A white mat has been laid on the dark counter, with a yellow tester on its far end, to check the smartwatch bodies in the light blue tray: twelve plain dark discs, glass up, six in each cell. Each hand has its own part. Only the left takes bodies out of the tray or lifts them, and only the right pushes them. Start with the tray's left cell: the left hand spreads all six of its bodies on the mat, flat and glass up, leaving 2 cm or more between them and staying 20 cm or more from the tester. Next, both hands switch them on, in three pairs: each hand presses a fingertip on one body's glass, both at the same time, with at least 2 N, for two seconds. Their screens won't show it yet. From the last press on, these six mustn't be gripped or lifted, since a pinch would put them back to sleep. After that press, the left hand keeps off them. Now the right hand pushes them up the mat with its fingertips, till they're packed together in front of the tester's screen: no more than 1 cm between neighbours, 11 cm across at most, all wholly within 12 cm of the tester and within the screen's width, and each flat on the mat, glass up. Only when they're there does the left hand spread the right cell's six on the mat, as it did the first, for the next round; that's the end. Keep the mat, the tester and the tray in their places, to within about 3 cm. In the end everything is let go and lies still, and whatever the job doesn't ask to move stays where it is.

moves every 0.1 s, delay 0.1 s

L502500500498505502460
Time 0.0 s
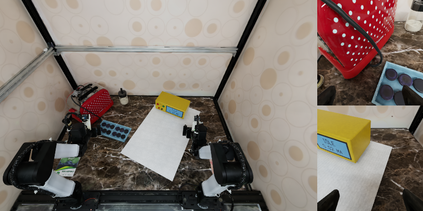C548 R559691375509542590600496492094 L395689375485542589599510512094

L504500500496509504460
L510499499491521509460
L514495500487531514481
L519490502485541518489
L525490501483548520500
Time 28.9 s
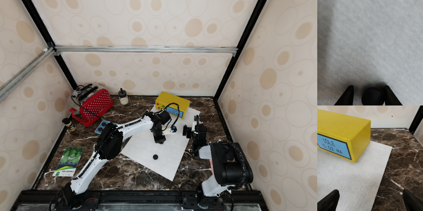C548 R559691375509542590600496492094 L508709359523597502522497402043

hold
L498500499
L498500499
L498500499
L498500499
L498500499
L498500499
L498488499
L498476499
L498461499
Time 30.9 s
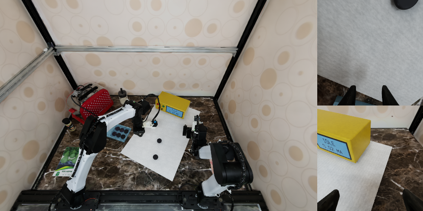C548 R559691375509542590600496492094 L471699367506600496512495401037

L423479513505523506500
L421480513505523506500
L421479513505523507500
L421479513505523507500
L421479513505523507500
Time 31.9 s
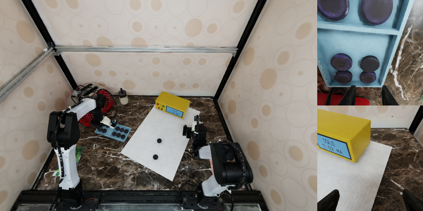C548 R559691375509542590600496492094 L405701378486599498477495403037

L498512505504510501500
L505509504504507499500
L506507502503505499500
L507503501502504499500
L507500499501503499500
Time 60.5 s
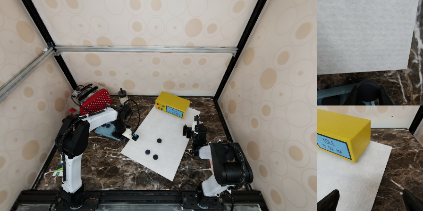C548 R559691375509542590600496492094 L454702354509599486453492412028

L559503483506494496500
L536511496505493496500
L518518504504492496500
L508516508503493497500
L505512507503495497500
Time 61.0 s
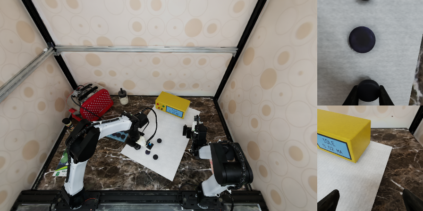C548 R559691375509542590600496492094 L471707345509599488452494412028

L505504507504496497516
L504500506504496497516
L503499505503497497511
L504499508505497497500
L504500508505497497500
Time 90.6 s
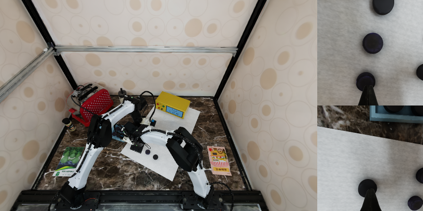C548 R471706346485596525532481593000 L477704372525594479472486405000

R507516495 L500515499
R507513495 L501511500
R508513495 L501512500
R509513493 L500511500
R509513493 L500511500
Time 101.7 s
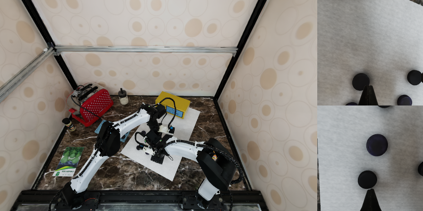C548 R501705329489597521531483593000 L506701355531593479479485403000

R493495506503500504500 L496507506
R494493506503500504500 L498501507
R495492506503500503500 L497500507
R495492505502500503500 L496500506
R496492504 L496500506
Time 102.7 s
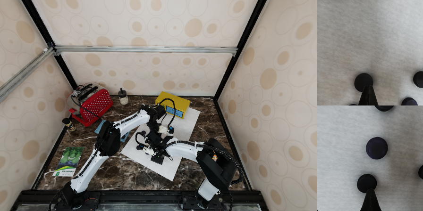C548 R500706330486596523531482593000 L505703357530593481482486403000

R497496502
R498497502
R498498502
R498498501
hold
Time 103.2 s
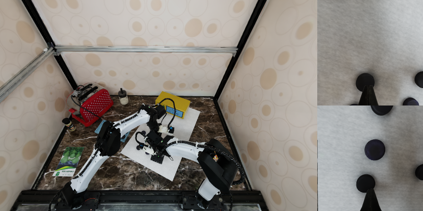C548 R500705331485596524531482593000 L505703357530594482482487403000

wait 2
R498505498 L500504500
R495510496 L500509500
R497514496 L499513500
R500518495 L498516498
R504523492 L497518497
R508526489498501497500 L497517498
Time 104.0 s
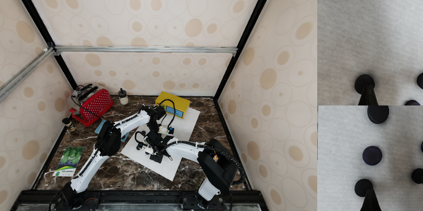C548 R498704332482595526532480593000 L504705357529594481482486403000

R508524489498501496500 L499512499
R506520490498501497500 L499511499
R505516493498501497500 L499511499
R505515493498501497500 L498511499
R506515493498501496500 L498511499
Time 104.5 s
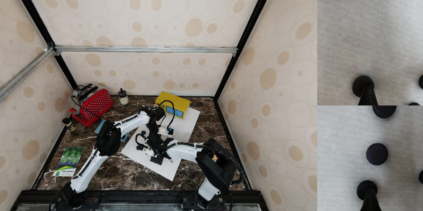C548 R499707331482595526531480593000 L504707356530593481482486403000

R507515492497501496500 L498511499
R507516492497501496500 L498511499
R507513493497501496500 L498511499
R507512493497501496500 L498511499
R507512493497501497500 L498511499
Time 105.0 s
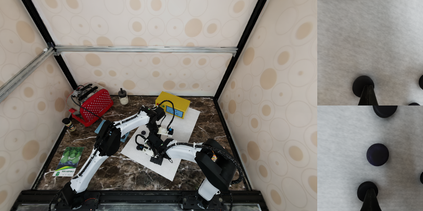C548 R499708331482595527532480593000 L504707356530593481482486403000

R507512493497501497500 L498511499
R507512493497500497500 L498511499
R507512493497500497500 L498511499
R507512493497500496500 L498511499
R507512493497500496500 L498511499
R507512493497500497500 L498511499
R507512493497500497500 L498511499
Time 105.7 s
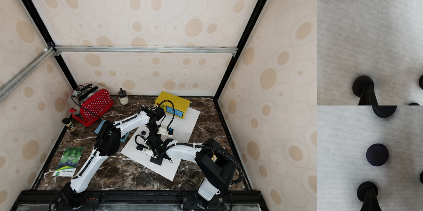C548 R498708331482595527532479592000 L504707356530593481482486403000

R507512493497500497500 L498511499
R507512493497500497500 L498511499
R507512493497500497500 L498511499
R507512493497500497500 L498511499
R507512493497500497500 L498511499
R507512493497500497500 L498511499
R507512493497500497500 L498511499
R507512493497500497500 L498511499
R507512493497500497500 L498511499
R507512493496500497500 L498511499
R507500493496500497500 L498498499
R507487493497500497500 L498484499
R507473493496500497500 L498468499
R505458494497500497500 L498453500
R501458498499500500526 L480452502501502502500
R499465500500500501526 L459459501500502505500
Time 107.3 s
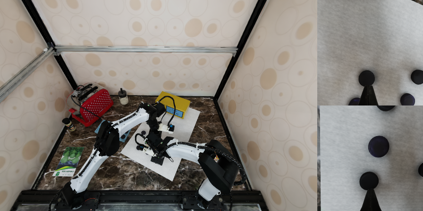C548 R500703329486596524532481593003 L506696358533593484482489402000

R502481497499500500518 L425478503500504509536
R503489497 L404479508504506509536
R500489501500496500500 L393477512508508508525
R498488505500491500500 L395477518512510506500
R497488511499478498500 L399483520513513506500
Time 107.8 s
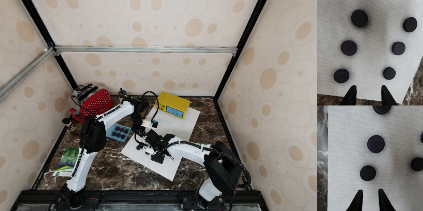C548 R501699329487597523530482594025 L474692361521596481485483403035

R496488516498467495500 L400489519512514507500
R498491520497458492500 L399491518512515508500
R500494518496452490500 L397491516512515509500
R502496515495449490500 L399491515512515509500
R502497514495447490500 L403492514511515510500
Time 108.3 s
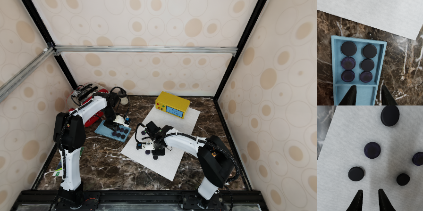C548 R500697336487598516492483598025 L432691370511599488480491402035

R503504513494446489500 L426493511509514508500
R504509512494446489500 L447494507507513507500
R505515511493449489500 L474493502505511504500
R506517510493451490500 L491492499504510503500
R505512507495462493500 L499492497503507501500
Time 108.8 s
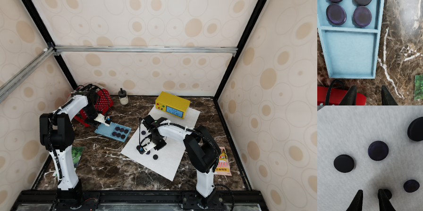C548 R499702343495600505437493577025 L406691375502600495473496404035

R506507504496472495500 L500492496502505501500
R506505506497483497500 L501492495502504501500
R504506511498490498500 L501492495502504501500
R504508514498495498500 L501492496502503500500
R502507516499497498500 L501493499
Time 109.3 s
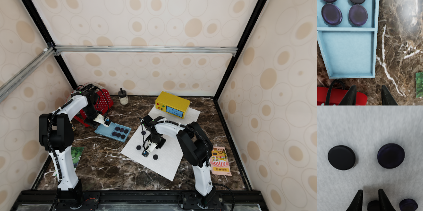C548 R500707346498600501419498558025 L405691374501600495470496405035

R501503516 L501496500
R501500515
R502497511 L501502499
R504497507 L501502499
R504497504
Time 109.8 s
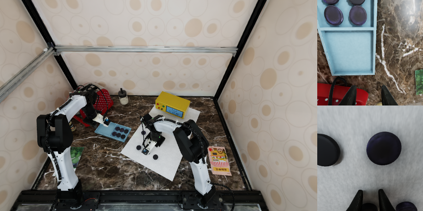C548 R499710350499600500418499557025 L405689374501600498468498405035

R505497503
R505497503
R505497503
R504497502
R504498500
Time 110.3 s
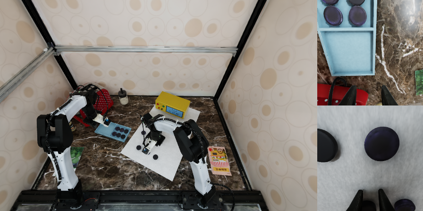C548 R499710351499600501417498556025 L405689374501600497468498405035

R503499498
R502500498
R501500498
R500500499
hold
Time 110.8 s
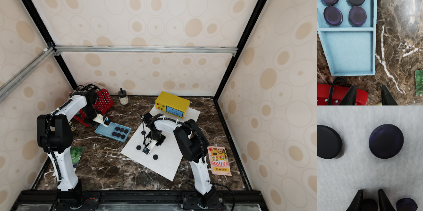C548 R500710351500600500417500556025 L405689374501600497468498405035

hold
R503500502500499501494
R507501504500497501494
R512502513500498501500
R515502520
R520502531501502501500
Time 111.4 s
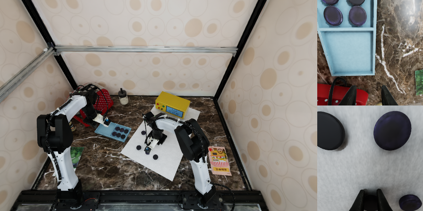C548 R502710353500600500416500555020 L405689374501600497468498405035

R523502539501505501500
R527501544501508500500
R529501546500510500500
R530501545500511500500
R532501544500512500500
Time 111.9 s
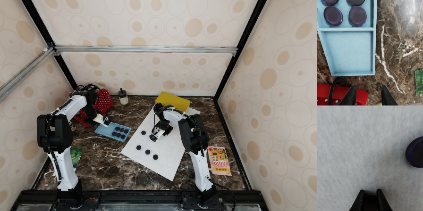C548 R513710372499600502423498564020 L405689374501600497468498405035

R532501540499512499500
R532502538499511499500
R527502530498509499500
R524502523498507499500
R516502513498505499500
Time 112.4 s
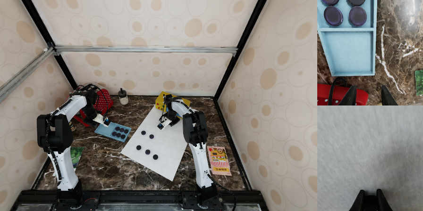C548 R525710389499600504434496575020 L405689374501600497468498405035

R510502507498503500500
R504501501
R501500499
R500499498
R500498499
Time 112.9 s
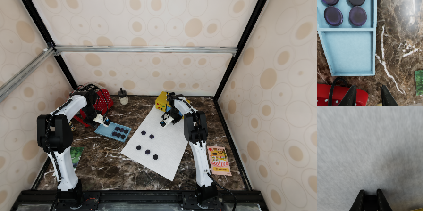C548 R530710393500600503437498578020 L405689374501600497468498405035

R499498499
hold
hold
hold
R499488500
R499477500
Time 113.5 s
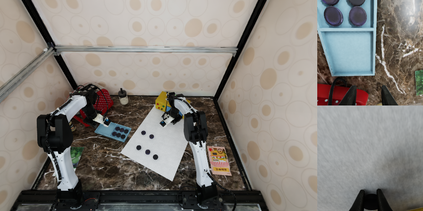C548 R530710393500600502437498578020 L405689374501600497468498405035

R497465495500499500500
R495459487499498500500
R486468460498492500506
R478472440499487500506
R466476419502481501500
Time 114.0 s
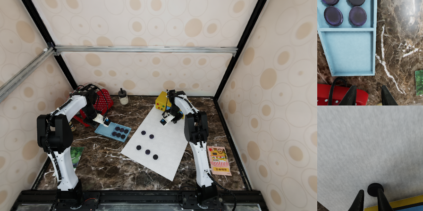C548 R530703387501600498436502577023 L405689374501600497468498405035

R456480419505477503500
R455488420507476504500
R457494422507477504500
R458502421506478504500
R458508419505478504500
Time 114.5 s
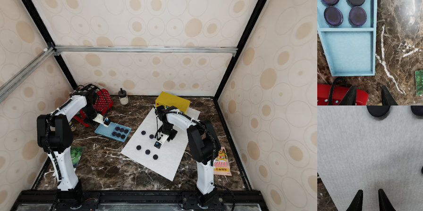C548 R517698353503600495418505556025 L405689374501600497468498405035

R461513424505481504500
R464517428504484505500
R473513452504490505500
R480508471504496506500
R485507494504501506500
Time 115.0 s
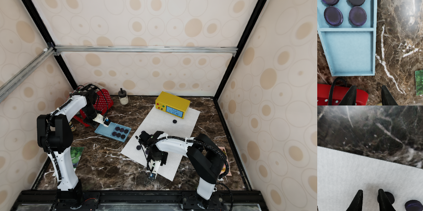C548 R502705319505600497404505526025 L405689374501600497468498405035

R489509505503502505500
R489509511502502504500
R490512512501502503500
R491509512
R490504513502501503500
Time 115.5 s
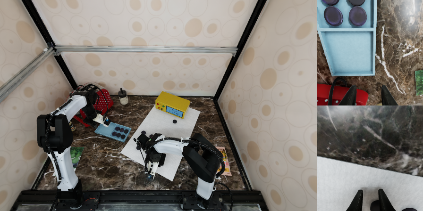C548 R500709320503600498404503527025 L405689374501600497468498405035

R490500510502500504500
R492499506501499503500
R495499503
R496500502
R497500502
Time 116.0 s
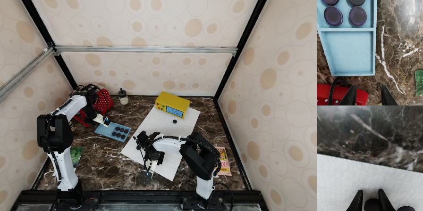C548 R498710323501600499404502528025 L405689374501600497468498405035

R497500501
R497500501
R497500500
R498500500
hold
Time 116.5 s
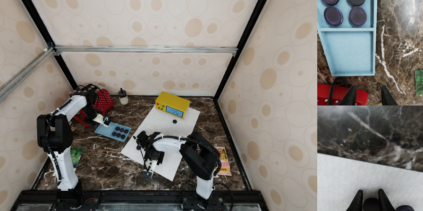C548 R498710323500600500404501527025 L405689374501600497468498405035

hold
hold
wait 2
R501500503500501500494
R502500507500501500494
R504501516500502500500
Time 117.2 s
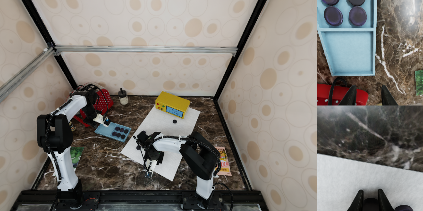C548 R497710323500600499404500528022 L405689374501600497468498405035

R506502525500503500500
R509502537500507500500
R511501544500510500500
R515500550500513499500
R517500550500514499500
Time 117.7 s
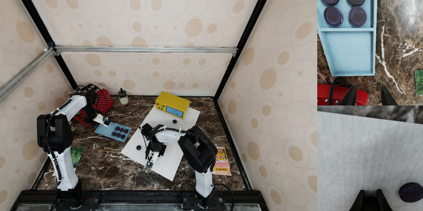C548 R501710337498600500407498538020 L405689374501600497468498405035

R521500549499514498500
R523501548498514498500
R526501547498514498500
R528501546497514498500
R530501543497513498500
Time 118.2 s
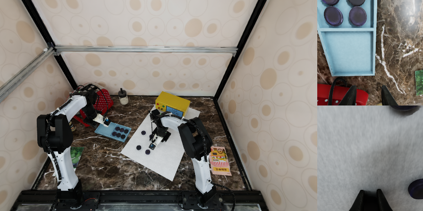C548 R508710358497600502416497555020 L405689374501600497468498405035

R531502543497513498500
R531502538496512498500
R532503535496512498500
R528502527496510498500
R525504520496508498500
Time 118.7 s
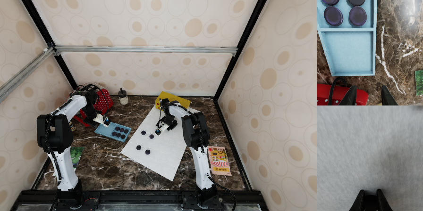C548 R521710381497600504430496571020 L405689374501600497468498405035

R518503510495506498500
R512504504496504498500
R507502498496502498500
R504500495496501498500
R502499495497501498500
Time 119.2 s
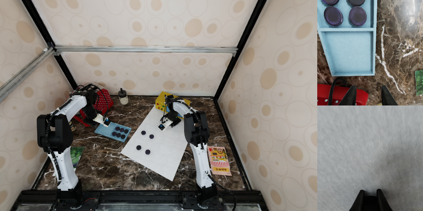C548 R527711387498600503434497575020 L405689374501600497468498405035

R502498496497501498500
R502499496497501498500
R502500496
R502502496
R502503495498501498500
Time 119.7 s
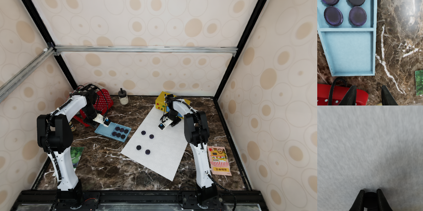C548 R527709387498600502434497575020 L405689374501600497468498405035

R502503495
R502503496
R502503496
R502503496
R502503497
R501502498
R501502498
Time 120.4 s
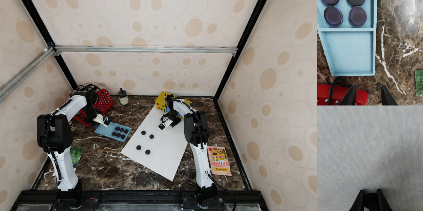C548 R527709386499600501435499576020 L405689374501600497468498405035

R501502498
R501502499
hold
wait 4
R499488500
R499476500
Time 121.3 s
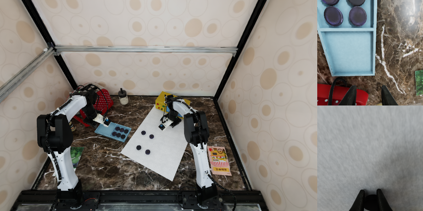C548 R528710386500600500435500576020 L405689374501600497468498405035

R495462497500499501500
R489450496
R470459477502495501506
R450469459502492501506
R430482442502489501500
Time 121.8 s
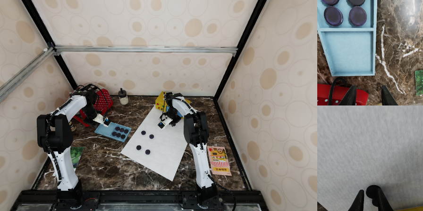C548 R524703382501600496434504575023 L405689374501600497468498405035

R419491440504489503500
R422499447507491504500
R428504454507493505500
R447500474508497506500
R463494489508500507500
